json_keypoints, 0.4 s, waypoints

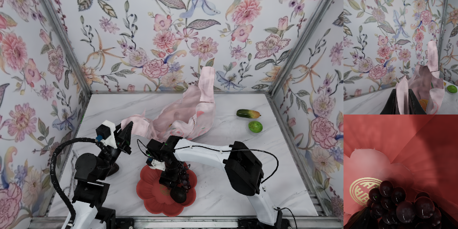R 196 52 37, -2 -4 -100, 93 -36 0, 92. L 261 208 335, 87 -43 25, -45 -89 2, 17. Camera -135 59 868, 64 0 -77, 0 -100 0
{"right": {"points": [198.5, 57.1, 156.5, 144.1, 72.3, 36.9, 248.2, 32.2, 36.5]}, "left": {"points": [157.4, 260.4, 305.0, 253.0, 192.0, 335.1, 269.7, 224.8, 334.3]}}

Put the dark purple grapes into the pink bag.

{"right": {"points": [195.5, 56.8, 159.9, 153.9, 69.2, 38.6, 241.9, 36.5, 41.4]}, "left": {"points": [157.3, 260.4, 305.1, 256.8, 199.6, 335.1, 265.8, 217.4, 334.7]}}
